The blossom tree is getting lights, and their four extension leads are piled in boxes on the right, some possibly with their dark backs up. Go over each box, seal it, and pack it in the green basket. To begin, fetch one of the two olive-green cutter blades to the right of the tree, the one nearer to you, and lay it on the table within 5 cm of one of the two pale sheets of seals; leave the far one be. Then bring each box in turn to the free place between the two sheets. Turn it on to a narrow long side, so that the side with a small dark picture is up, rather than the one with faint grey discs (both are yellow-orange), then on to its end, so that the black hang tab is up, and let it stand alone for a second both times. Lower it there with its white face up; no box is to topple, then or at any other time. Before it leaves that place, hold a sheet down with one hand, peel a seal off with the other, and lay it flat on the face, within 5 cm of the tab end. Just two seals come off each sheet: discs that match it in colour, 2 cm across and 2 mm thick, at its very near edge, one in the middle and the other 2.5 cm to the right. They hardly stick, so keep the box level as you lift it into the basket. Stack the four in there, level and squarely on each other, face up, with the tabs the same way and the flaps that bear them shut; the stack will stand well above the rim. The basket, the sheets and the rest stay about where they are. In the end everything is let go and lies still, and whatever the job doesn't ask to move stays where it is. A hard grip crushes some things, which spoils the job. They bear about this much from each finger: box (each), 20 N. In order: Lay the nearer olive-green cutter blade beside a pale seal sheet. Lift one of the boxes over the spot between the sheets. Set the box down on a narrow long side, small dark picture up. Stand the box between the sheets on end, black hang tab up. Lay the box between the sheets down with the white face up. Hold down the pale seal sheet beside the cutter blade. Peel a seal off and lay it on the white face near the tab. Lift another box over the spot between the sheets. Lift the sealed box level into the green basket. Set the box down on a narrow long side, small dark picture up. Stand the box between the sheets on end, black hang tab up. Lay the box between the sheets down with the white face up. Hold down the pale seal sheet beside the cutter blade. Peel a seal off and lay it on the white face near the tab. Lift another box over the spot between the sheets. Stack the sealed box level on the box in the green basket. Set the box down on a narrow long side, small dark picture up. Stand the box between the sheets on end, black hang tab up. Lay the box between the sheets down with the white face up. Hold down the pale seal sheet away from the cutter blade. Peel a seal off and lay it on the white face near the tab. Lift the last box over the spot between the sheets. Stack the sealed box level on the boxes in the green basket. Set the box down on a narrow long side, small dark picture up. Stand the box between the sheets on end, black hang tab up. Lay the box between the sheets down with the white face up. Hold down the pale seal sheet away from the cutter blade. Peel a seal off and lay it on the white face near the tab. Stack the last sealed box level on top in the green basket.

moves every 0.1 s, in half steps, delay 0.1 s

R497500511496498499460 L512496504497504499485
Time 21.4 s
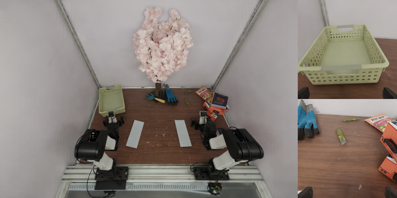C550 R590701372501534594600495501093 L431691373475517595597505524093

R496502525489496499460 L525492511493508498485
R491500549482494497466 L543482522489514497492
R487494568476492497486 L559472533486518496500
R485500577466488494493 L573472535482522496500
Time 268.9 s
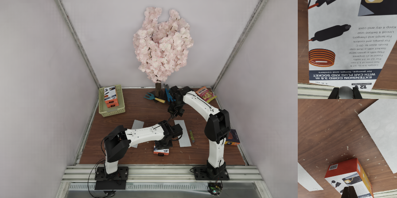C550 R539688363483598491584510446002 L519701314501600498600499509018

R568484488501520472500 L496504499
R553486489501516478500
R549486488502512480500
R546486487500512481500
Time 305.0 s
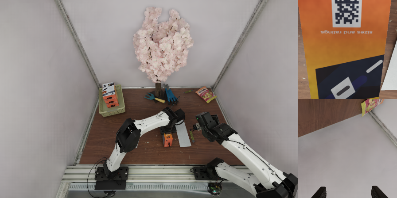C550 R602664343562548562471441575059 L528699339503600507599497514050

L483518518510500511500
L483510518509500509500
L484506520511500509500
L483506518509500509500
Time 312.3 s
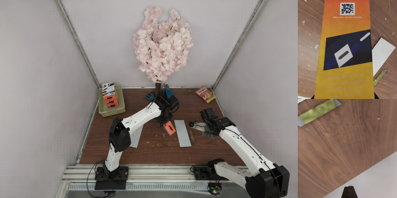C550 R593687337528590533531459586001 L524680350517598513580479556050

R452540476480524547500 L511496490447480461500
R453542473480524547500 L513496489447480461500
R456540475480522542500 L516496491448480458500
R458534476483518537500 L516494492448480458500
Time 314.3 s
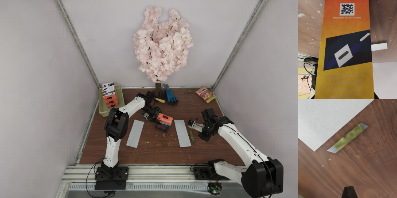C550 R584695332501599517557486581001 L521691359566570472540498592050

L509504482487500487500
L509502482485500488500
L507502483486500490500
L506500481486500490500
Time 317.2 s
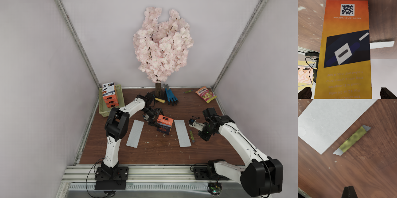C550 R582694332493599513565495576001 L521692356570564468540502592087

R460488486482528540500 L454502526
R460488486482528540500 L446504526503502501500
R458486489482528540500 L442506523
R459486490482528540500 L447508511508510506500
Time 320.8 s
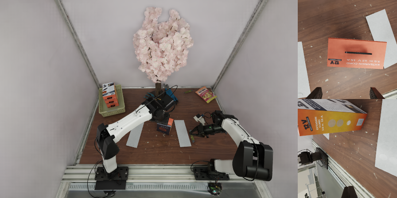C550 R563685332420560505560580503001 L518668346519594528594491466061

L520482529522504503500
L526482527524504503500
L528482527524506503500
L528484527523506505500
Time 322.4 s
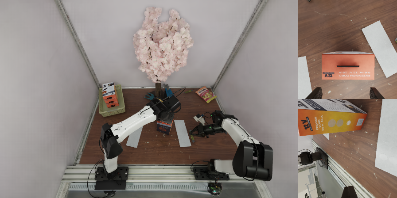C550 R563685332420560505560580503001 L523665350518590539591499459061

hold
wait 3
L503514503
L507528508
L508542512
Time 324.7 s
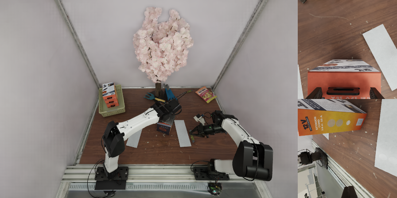C550 R563685332420560505560580503001 L527676354518589541592500460061

L499504498
L501504497497502499475
L501502497497502499475
L501500497499502498487
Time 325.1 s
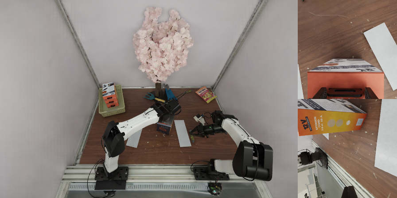C550 R563685332420560505560580503001 L526677354518590540591500459044

hold
hold
hold
hold
hold
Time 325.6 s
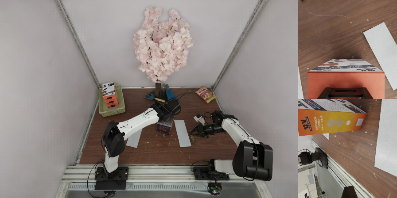C550 R563685332420560505560580503001 L526677354518590540591500459039

hold
hold
hold
L497498491502498499500
L492498484506496498500
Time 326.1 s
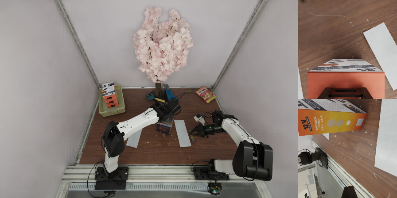C550 R563685332420560505560580503001 L526677354518590541591500459039

L486500471509492497500
L480502460511488496500
L477504451513484496500
L477504449513482496500
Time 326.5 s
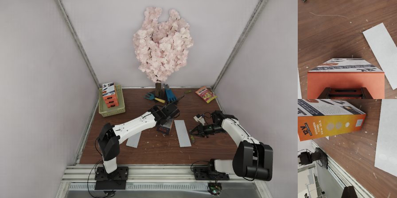C550 R563685332420560505560580503001 L525677350521586546592499460039

L477508449514482497500
L476510447512480498500
L477516442513480500500
L477520438511480501500
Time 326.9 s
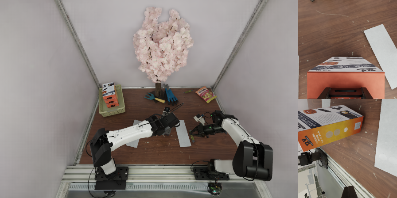C550 R563686332420560505560580503001 L523677343520581556594499467039

L477528432509480501500
L478534427507480502500
L479542425503480503500
L480550422499480504500
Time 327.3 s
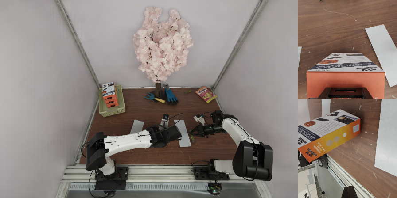C550 R563686332420560505560580503001 L521678333517574565597499475039

L481560424493482504500
L483568423491484505500
L484578432492484507507
L484584438492484507500
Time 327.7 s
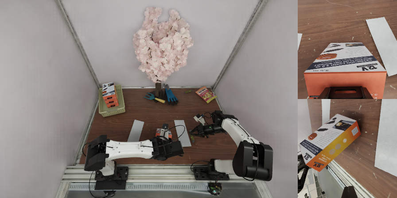C550 R563686332420560505560580503001 L521682321515572567598499480039

L480590446492486507500
L476588453494488506500
L480580460495490504500
L487566466497492499500
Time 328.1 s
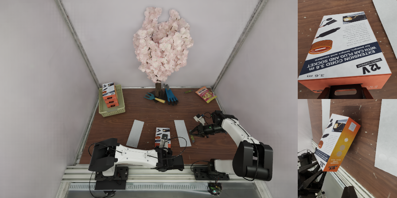C550 R563686332420560505560580503001 L519696312511575565598501482039

L493546479499492498500
L495538485501494497500
L498532488502494499500
L496534489
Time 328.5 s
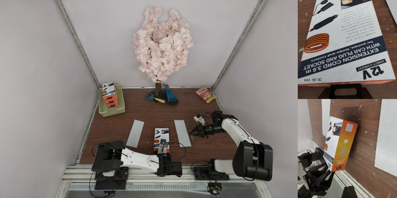C550 R563686332420560505560580503001 L518704308511576564599500484039

L497526491
L496520493
L496516495
L494518496
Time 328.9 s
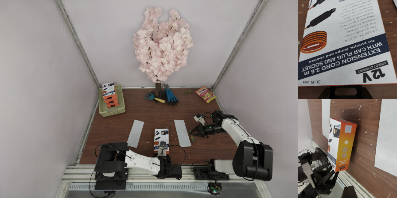C550 R563686332420560505560580503001 L518708306511576564599499485039

L494516496
L494516496
L495514497
L495512497
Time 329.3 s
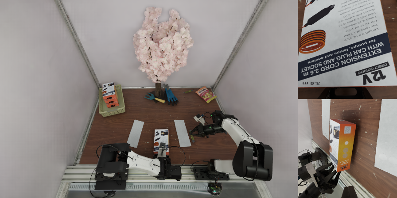C550 R563686332420560505560580503001 L518710306511576564599499485038

L493510498
L494506500
L494506500
L494506500
L494506500
L494506500504498505522
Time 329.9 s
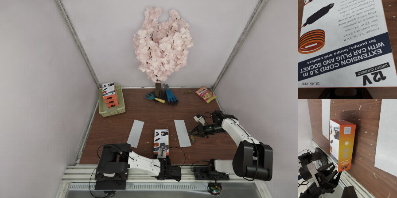C550 R563686332420560505560580503001 L518711305511576564599498485038

L494504500501498504522
L494500502501498504513
L497494503
L497492503
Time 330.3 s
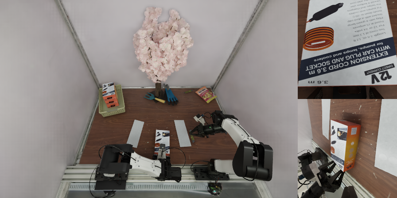C550 R563686332420560505560580503001 L517713305509576564599500486059

L499492503
L501492502
L503492501
L505492503
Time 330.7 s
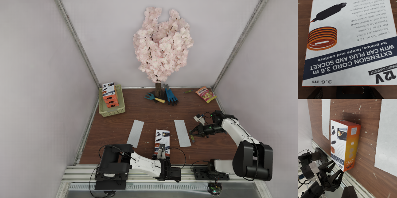C550 R563686332420560505560580503001 L516713305508576564599501486059

L507492502
L507492502
L507494502
L503496501
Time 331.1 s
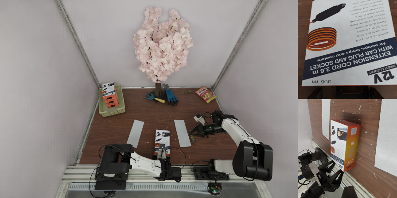C550 R563686332420560505560580503001 L516713305508576564599501486059

L503496501
L503496501
L503496501
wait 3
R491500509500496500500 L501486497
R484500520500494500500 L501472491
R469500540502490499500 L503452482
R459494560506486498500 L500436475
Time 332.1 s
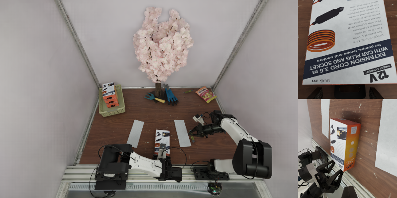C550 R561687332420560502560580502001 L517710305509576565599501486059

R448492572508486497500 L487434481499496503500
R443492576508486497500 L472438492496492506500
R437494571506488498500 L450456514489486510475
R434494568505488496500 L437472527483482512475
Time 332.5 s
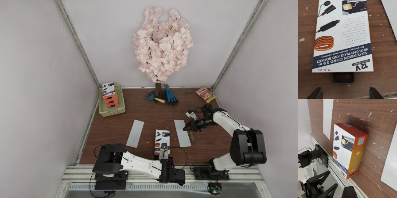C550 R553687341420560494560580508002 L519699302510576564599498487054

R430494561506488498500 L425488542475476513487
R427494558506490498500 L422498545468474513500
R425496552506490498500 L422506543465474514500
R422496549506490498500 L420510539463478515500
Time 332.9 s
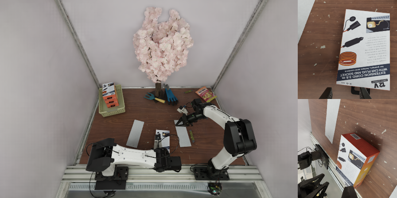C550 R541687348422561487559579513002 L510694311501581559600498502035

R418496544506490498500 L420514533461480515500
R416496540506490500500 L422516530460482513500
R415496535504492501500 L419522523459480509500
R414496533504492501500 L419526516458480506500
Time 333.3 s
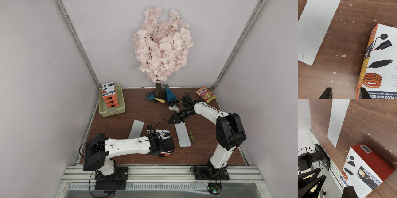C550 R529688353423561481559579518002 L498693321489588547598503517035

R410494528504492501500 L415534505456480500500
R409494524505492503500 L415540497454480496500
R409494518505492503500 L416544488454478490500
R408496514505492503500 L423542483454478484500
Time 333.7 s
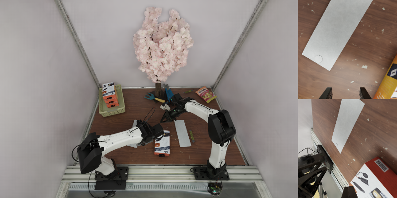C550 R515688354425561476557579521002 L484695327484594530594506533035

R409496511505492503500 L430544479456476477500
R408494507505492503500 L437542477459476471500
R408496503505492503500 L451550474465480470500
R409498499505492503500 L467556475469484470500
